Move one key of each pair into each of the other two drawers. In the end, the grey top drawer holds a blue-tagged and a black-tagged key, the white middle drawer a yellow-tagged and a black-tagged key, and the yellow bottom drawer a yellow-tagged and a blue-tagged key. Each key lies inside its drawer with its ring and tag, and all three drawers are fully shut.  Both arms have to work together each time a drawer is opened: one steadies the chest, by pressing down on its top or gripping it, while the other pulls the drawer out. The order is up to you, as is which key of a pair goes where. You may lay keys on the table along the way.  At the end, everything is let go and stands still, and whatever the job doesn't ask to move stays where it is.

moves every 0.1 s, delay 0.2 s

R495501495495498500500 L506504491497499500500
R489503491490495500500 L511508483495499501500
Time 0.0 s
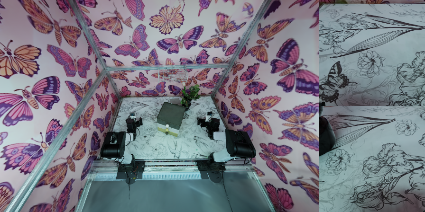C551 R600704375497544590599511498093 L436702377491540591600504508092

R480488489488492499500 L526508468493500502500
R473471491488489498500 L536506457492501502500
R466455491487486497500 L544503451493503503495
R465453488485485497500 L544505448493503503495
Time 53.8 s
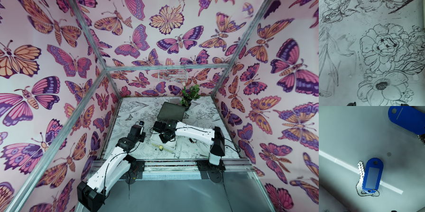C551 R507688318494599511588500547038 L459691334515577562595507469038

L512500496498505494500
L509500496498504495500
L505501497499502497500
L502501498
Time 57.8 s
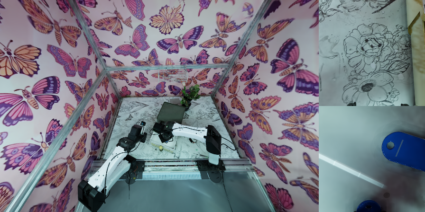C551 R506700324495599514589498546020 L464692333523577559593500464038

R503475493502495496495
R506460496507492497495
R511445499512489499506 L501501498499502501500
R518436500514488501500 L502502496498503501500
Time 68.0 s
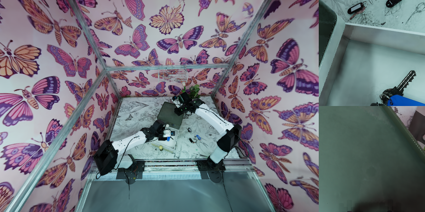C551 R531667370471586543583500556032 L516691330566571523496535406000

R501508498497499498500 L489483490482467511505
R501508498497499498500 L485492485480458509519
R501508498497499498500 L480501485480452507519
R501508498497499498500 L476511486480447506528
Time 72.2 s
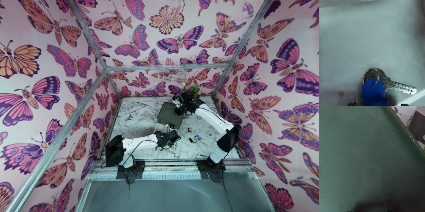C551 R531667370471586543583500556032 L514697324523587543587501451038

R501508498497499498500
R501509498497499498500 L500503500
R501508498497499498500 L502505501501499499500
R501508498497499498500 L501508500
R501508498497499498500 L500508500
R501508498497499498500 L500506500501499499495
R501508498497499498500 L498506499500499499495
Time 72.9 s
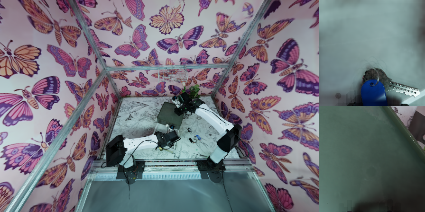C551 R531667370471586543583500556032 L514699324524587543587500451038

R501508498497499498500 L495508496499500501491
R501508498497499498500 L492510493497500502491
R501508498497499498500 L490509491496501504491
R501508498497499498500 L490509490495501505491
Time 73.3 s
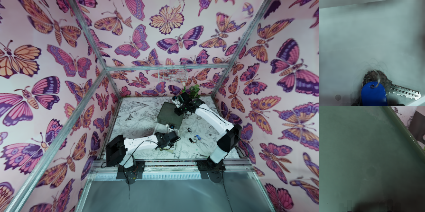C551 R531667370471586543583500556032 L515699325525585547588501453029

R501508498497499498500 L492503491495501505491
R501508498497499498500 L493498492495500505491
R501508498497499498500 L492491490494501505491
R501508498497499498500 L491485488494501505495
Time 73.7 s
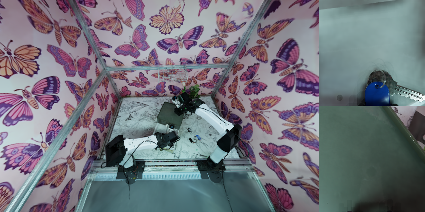C551 R531667370471586543583500556032 L514699325524585547588501453020

R501508498497499498500 L484473488495501504495
R501508498497499498500 L477462489496501502495
R501508498497499498500 L462450494497500499506
R501508498497499498500 L449445499498499498500
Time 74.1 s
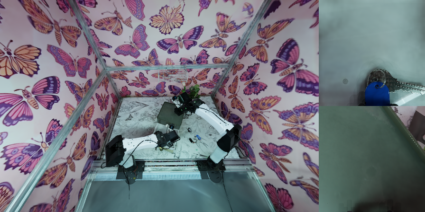C551 R531667370471586543583500556032 L511697322520589541587503451020

R501508498497499498500 L440447510500498497500
R501508498497499498500 L437453516501499496500
R501508498497499498500 L438467527503500495500
R501508498497499498500 L442477534506501494500
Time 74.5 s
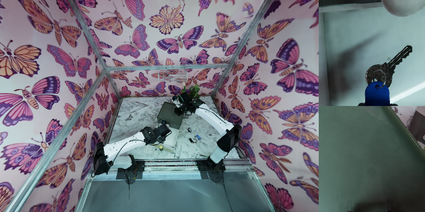C551 R531667370471586543583500556032 L496682325522588542590499456020

R501508498497499498500 L451498535507504496500
R501508498497499498500 L461517532507506498500
R501508498497499498500 L476537529506510499500
R501508498497499498500 L486547530507511500500
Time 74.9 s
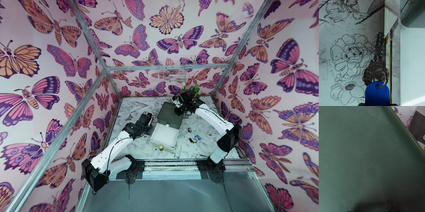C551 R531667370471586543583500556032 L474678338521586546594496465020

R501508498497499498500 L495552527507512500500
R501508498497499498500 L500553525507511500500
R501508498497499498500 L503541522508509499500
R501508498497499498500 L505530520508506498500
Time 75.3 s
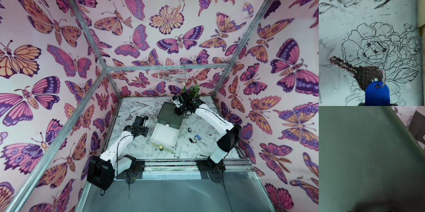C551 R531667370471586543583500556032 L464699342519589542592499461020

R501508498497499498500 L506518519509504498500
R501508498497499498500 L505512516508502498500
R501508498497499498500 L504508511506501498500
R501508498497499498500 L503507506503501498500
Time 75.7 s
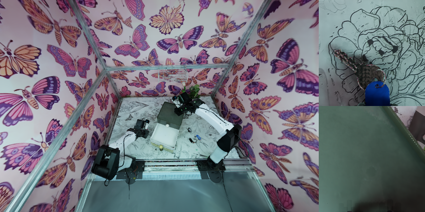C551 R531667370471586543583500556032 L464714344520589541590500456020

R501508498497499498500 L503502505503501498500
R501508498497499498500 L503499505502501498500
R501508498497499498500 L503496505503501498500
R501508498497499498500 L503495505502500498500
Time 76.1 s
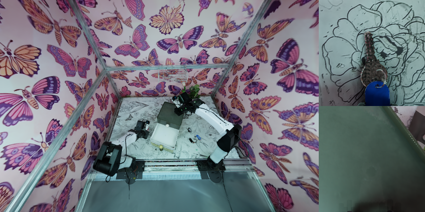C551 R531667370471586543583500556032 L464717345520589541590501456020

R501508498497499498500 L503495504
R501508498497499498500 L503496504
R501508498497499498500 L503496504
R501508498497499498500 L502496503
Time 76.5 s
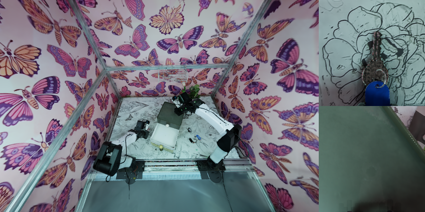C551 R531667370471586543583500556032 L464717345520588542589500455020

R501508498497499498500 L502497503
R501508498497499498500 L501497502
R501508498497499498500 L501497502
R501508498497499498500 L501497502
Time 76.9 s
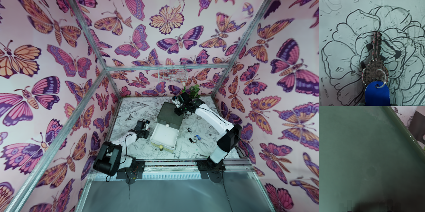C551 R531667370471586543583500556032 L464717346521588542589500455020

R501508498497499498500 L501497502
R501508498497499498500 L500497502
R501509498497499498500 L501497502
R501508498497499498500 L501498502
R501508498497499498500 L500498501
R501508498497499498500
R501508498497499498500
R501508498497499498500 L500502501501500500500
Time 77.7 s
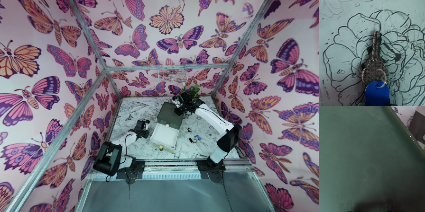C551 R531667370471586543583500556032 L464717346522588543589500455020

R501508498497499498500 L501503502502500500500
R501508498497499498500 L500504501501500500517
R501508498497499498500 L499506497499500501517
R501508498497499498500 L498509492497500501511
R501508498497499498500 L497511489495500502500
R501509498497499498500 L495503487494500503500
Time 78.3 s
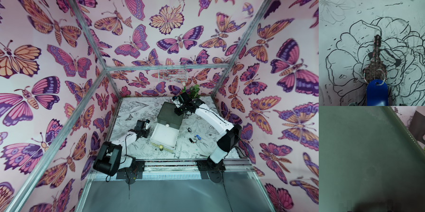C551 R531667370471586543583500556032 L465716347522587545589500455035

R501508498497499498500 L493494484492499503500
R501508498497499498500 L495470484495498503500
R501508498497499498500 L497449487498497502500
R501508498497499498500 L501435484502495500500
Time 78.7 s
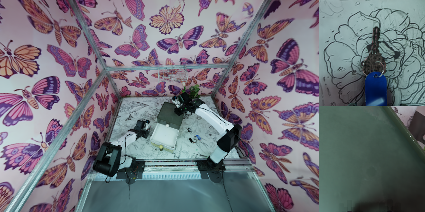C551 R531667370471586543583500556032 L464714346521588542590499456036

R501508498497499498500 L503433478503494500500
R501508498497499498500 L507441472503493499500
R501508498497499498500 L509447472504491499500
R501508498497499498500 L518463473505491499507
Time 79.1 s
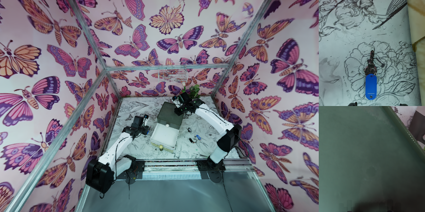C551 R531667370471586543583500556032 L467689345524581553591500458036

R501508498497499498500 L526473476507490498507
R501508498497499498500 L537487475507491498508
R501508498497499498500 L544492475509490497505
R501508498497499498500 L551497480510490496500
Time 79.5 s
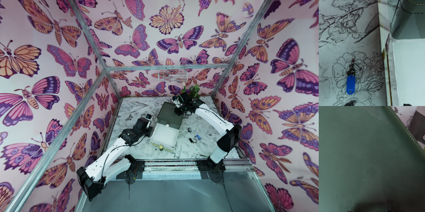C551 R531667370471586543583500556032 L479673336529574560591499458043

R501508498497499498500 L554499487511489495500
R501508498497499498500 L552501505510490495500
R501508498497499498500 L549500519509492495500
R501508498497499498500 L537499535508493496500
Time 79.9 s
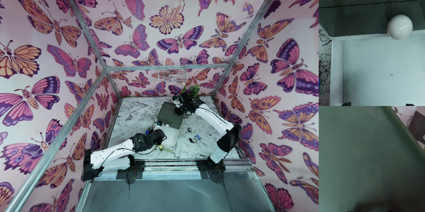C551 R531667370471586543583500556032 L498674325532571563589499455046

R501509498497499498500 L530499541506496497500
R501508498497499498500 L519499540505497499500
R501508498497499498500 L514500533504499500500
R501508498497499498500 L509502523503500502500
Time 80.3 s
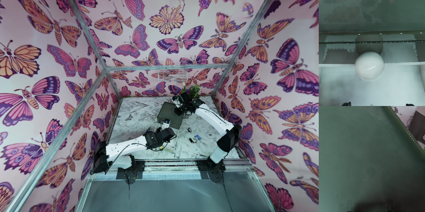C551 R531667370471586543583500556032 L510676333530567568592498461046

R501508498497499498500 L504505518502500503500
R501508498497499498500 L502504512502500503500
R501508498497499498500 L501504507501501503500
R501508498497499498500 L501503504501501503500
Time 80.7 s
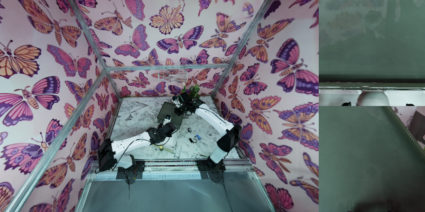C551 R531667370471586543583500556032 L512676341529566570593498463046

R501508498497499498500 L501503504501501503500
R501508498497499498500 L501504504501500503500
R501508498497499498500 L500504504501500503500
R501508498497499498500 L500504503
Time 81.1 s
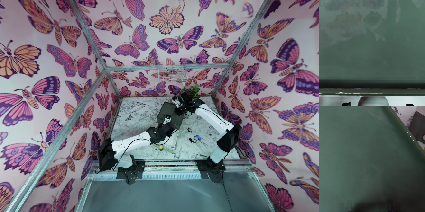C551 R531667370471586543583500556032 L513676341529565570593498463046

R501508498497499498500 L499502502
R501509498497499498500 L499500502
R501508498497499498500 L498500501
R501508498497499498500 L498500501
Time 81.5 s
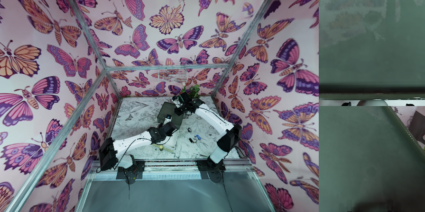C551 R531667370471586543583500556032 L513677342529566570593500462046

R501508498497499498500
R501508498497499498500
R501508498497499498500
R501508498497499498500 L500501500500500500495
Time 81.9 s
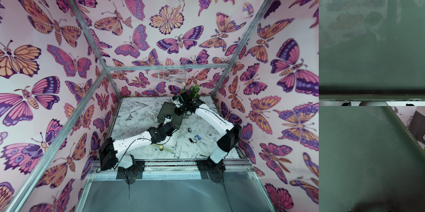C551 R531667370471586543583500556032 L513677342528565570593500462046

R501508498497499498500 L500501500500500500495
R501508498497499498500 L500501500500500500491
R501508498497499498500 L500501499500500500491
R501508498497499498500 L499501499500500501491
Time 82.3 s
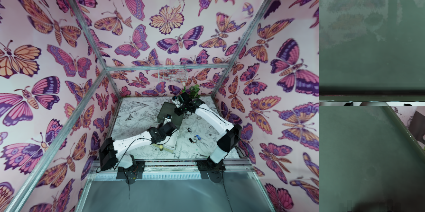C551 R531667370471586543583500556032 L513676342528565570593500463041

R501508498497499498500 L499501499500500501491
R501508498497499498500 L498502499499500501491
R501508498497499498500 L498503499499499501491
R501508498497499498500 L494503491499499501495
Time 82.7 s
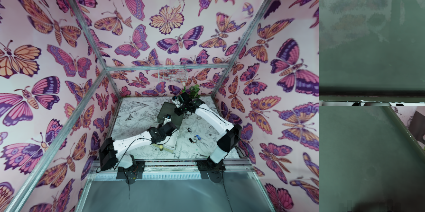C551 R531667370471586543583500556032 L512676342527565571593502464029

R501508498497499498500 L491504484499499501495
R501508498497499498500 L484504472499498502495
R501508498497499498500 L477504461499498502506
R501508498497499498500 L474504454499498503500
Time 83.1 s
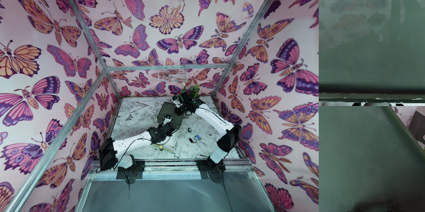C551 R531667370471586543583500556032 L512676341527565571593502464029

R501508498497499498500 L472504452499498503500
R501508498497499498500 L472503453499497503500
R501508498497499498500 L472503454500497503500
R501508498497499498500 L473502456500498502500
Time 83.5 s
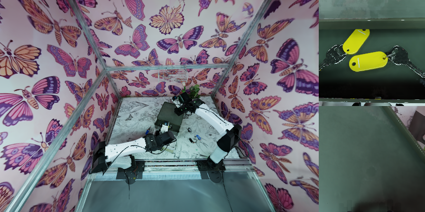C551 R531667370471586543583500556032 L506676328527565571593502464029

R501508498497499498500 L474501458
R501508498497499498500 L478501465
R501508498497499498500 L481500471500499501500
R501508498497500498500 L487500478500500500500
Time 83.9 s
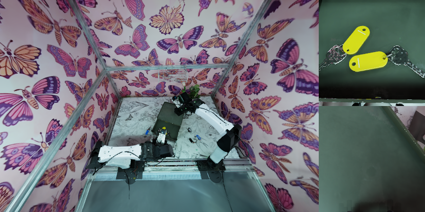C551 R531667370471586543583500556032 L501676314526565572593502464029

R501508498497500498500 L491500482499500499500
R501508498497500498500 L494500488
R501508498497499498500 L495500492
R501508498497499498500 L496500494
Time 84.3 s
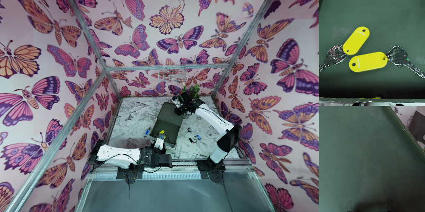C551 R531667370471586543583500556032 L499676307527564572593502464029

R501508498497500498500 L497500495
R501508498497500498500 L497500496
R501508498497500498500 L497500496
R501508498497499498500 L497500496
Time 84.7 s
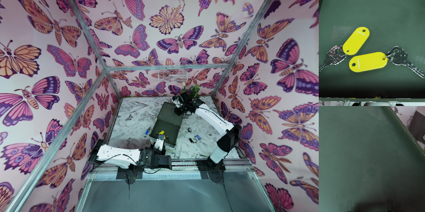C551 R531667370471586543583500556032 L498676307527563572593502464029

R501508498497499498500 L497500497
R501508498497500498500 L498500498
R501508498497500498500
R501508498497500498500
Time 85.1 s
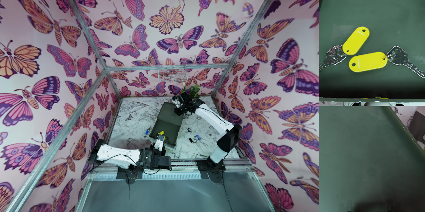C551 R531667370471586543583500556032 L498676306527564572593502464029

R501508498497499498500
R501508498497499498500
R501508498497500498500
R501508498497500498500
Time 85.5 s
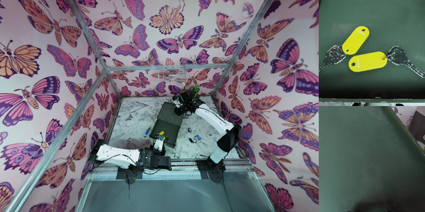C551 R531667370471586543583500556032 L498676306527564571593501463029

R501508498497500498500
R501502498496499497500 L500499501501500500518
R501496498494499496500 L500499501501500500518
R499487501495500496500 L497499502502499502511
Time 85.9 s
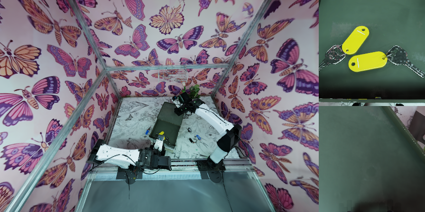C551 R531667370471586543583500556032 L498676305528565571593500463032

R497479503497500498500 L495499503503499503500
R496472505 L492496497502500504500
R494465508503500502500 L489493490501501505500
R493464510507500505500 L489481483499504507500
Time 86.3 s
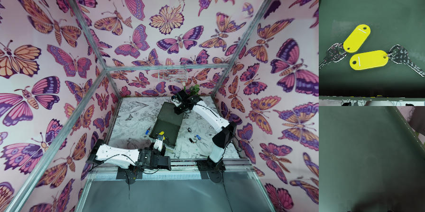C551 R531667370476591535583500556032 L497676305527565571593499464046

R493464510510500507500 L488474481497506509500
R494468509510500507500 L491469489492509511500
R493468510511500507500 L493471498489511513500
R492468511511500508500 L499475514487516515495
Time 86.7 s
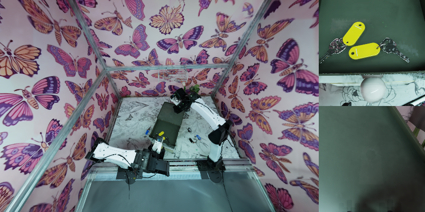C551 R531665370479593531583500556032 L497668299531568566591498459046

R492468512512500508500 L506478526485521516495
R492468512512500508500 L509491536485526517493
R492468512511500508500 L514501539484531517495
R493470511511500508500 L513522536483536519500
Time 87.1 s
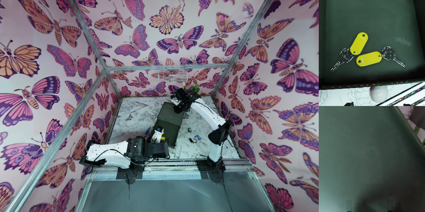C551 R531665370479593531583500556032 L495656306530580553589496455041

R494475508509500506500 L513532533482538518500
R497484504506500504500 L510537523484535515500
R500489501503500502500 L507534517486531511500
R500492500 L505524510491524507500
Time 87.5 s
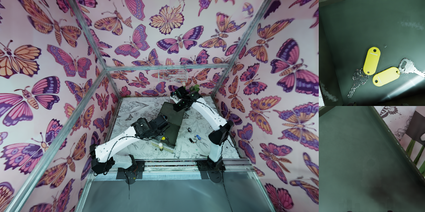C551 R529660373474589537583500556032 L496661321523592531579501439038

R501495499 L503517509495517505500
R501499498 L503510506498511503500
R501501498 L502506505499508502500
R501502499 L502505505500505501500
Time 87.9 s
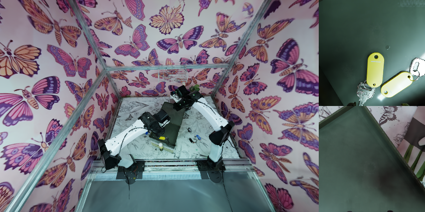C551 R529657373473588540583500556032 L497669324519597517566500425038

R501502499 L502505505500504501500
R501502499 L502505505500503501500
R501502499 L502505505
R501502499 L502504504
